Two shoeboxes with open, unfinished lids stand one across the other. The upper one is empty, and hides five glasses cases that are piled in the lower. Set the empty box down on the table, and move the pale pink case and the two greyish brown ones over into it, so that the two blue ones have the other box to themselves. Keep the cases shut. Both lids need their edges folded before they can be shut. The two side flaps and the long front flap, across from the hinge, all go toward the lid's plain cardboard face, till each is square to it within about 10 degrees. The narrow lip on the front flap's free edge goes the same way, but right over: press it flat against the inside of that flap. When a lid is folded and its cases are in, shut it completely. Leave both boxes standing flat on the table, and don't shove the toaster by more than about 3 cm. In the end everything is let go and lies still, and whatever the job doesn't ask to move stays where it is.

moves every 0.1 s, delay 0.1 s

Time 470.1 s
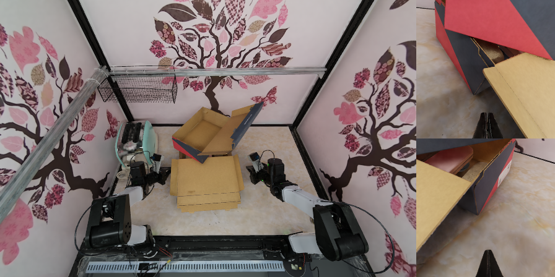C550 R550697364450554568581500559000 L452698363562542566578467447000

R475488497 L516472498
R480480501 L520478499
R481477501 L523482500
R482479500 L516488501
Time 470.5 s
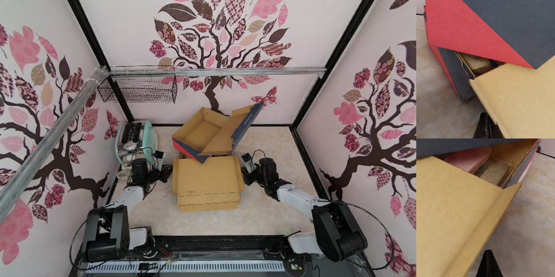C550 R542696362448556564578501563000 L457692363564542565577466446000

R481481499 L509490502
R486483500 L492490502
R491485501 L480490501
R502486502502500502500 L477478508501501502514
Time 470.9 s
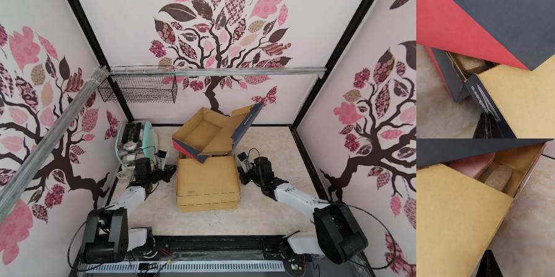C550 R537694362450558564579500562000 L458692362563543564578465448000

R509486503503499502500 L479466514501503504513
R515486503503499502500 L486457518501505506511
R513488502503499502500 L492470511499505505500
R502478499508500506500 L486473512494504507514
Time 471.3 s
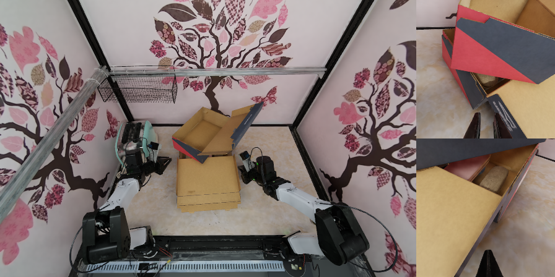C550 R541692363450557566580501560000 L450680369560543568580471448013

R493468496512502510500 L481469516492504509514
R490457496517505513500 L479458527493503511519
R487449499520508516500 L483457529494503513512
R487448502521509517500 L494474526491503513513
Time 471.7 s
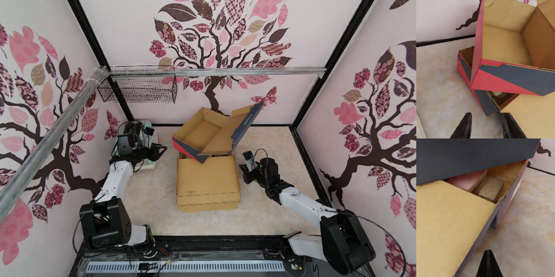C550 R540686362448547572581501558000 L443666379556550566582477447034

R489450503521511517500 L501487526489502513507
R493459504517509514500 L505498517490501510500
R493459503516509514500 L512503518491501510500
R493459502517510514500 L516503521493500510500
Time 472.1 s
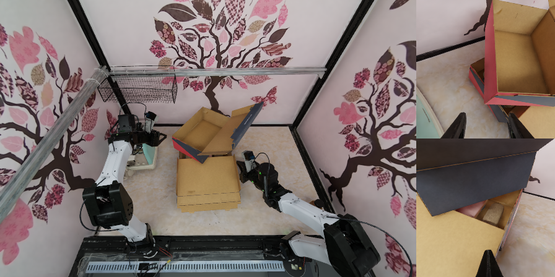C550 R536676362448528581585503553000 L443659390551559562583484447043

R491462500516509513500 L517501526495500510500
R491465499515509513500 L521503528495500510500
R492467501514509513500 L522506528495499510500
R491471500514509513500 L524507530495499509500
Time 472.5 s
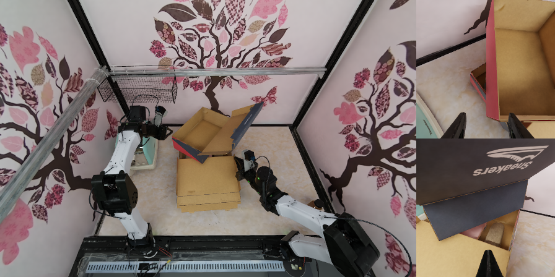C550 R531667361451511587587505548000 L449660399546566559583490446043

R494478500511508510500 L518507520495498507500
R494477499511508511500 L517508520495497507500
R494476499511508511500 L517507520496497507500
R492477498511507511500 L519505523497498507500
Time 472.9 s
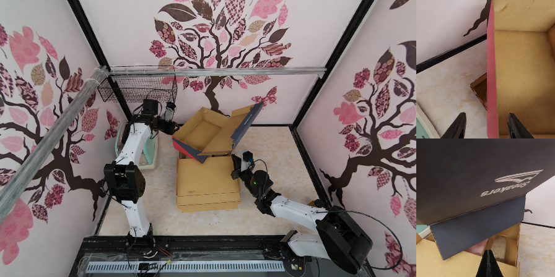C550 R528662361456499590590508544000 L456662408541571557584495446043

R493479499510506510500 L518507519496499506500
R496478499509506509500 L512508512495498505500
R495476499510505509500 L505506505495498503500
R494475499510505508500 L501505499496498502500
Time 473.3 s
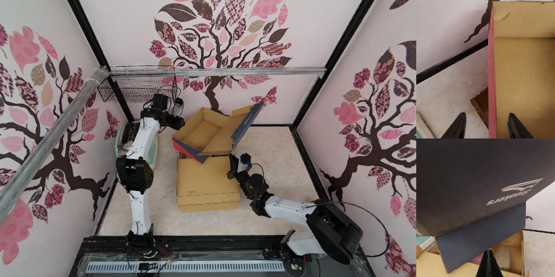C550 R525660361460490591591511540000 L462663415537573557584500445043

R493476499510505508500 L500504497497498501500
R494476499509505507500 L501502497
R494477499509504507500 L501502497
R495478499508504506500 L502502497
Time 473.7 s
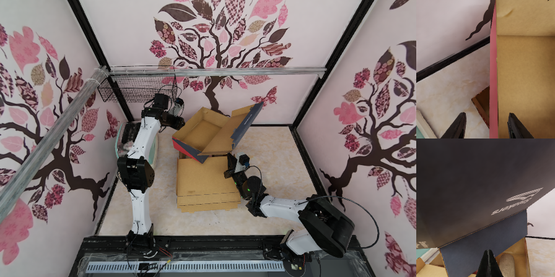C550 R522656360464483592591513538000 L462663416535575556585500447043

R494480499508504506500 L502501497
R495483498507503505500 L502501498
R496486499505502504500
R498488499504502503500
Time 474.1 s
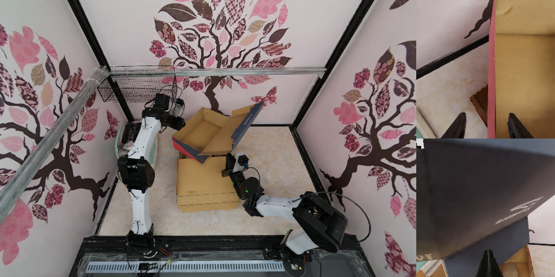C550 R521654360468476592592515536000 L462664415535575555585499447043

R498489499503501502500
R498491499
R497493499
R497493499
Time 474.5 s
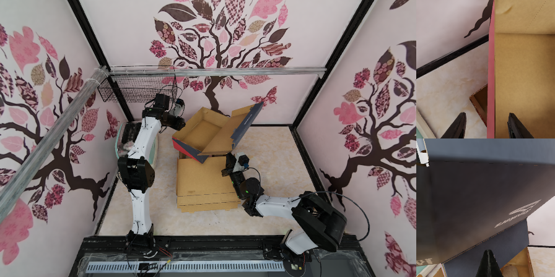C550 R521652360469475592592516536000 L462664415535576555585499447043

R497494500
R498496500
hold
hold
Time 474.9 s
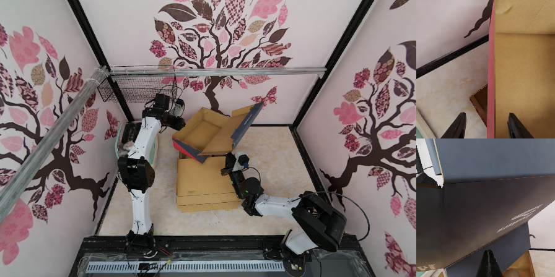C550 R520650360469473591592516536000 L462664415535576555585499447043

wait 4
L504508507500501500500
L509516513
L511524515
L511529514
L508529511500501500490
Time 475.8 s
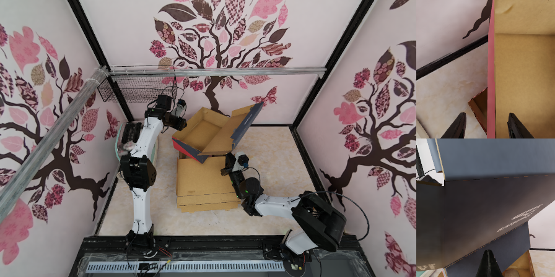C550 R520650360469473591592516536000 L465667417536576555584499446043

L504529509500500500490
L502523507500500500470
L501517505500500500475
L501509504501500500487
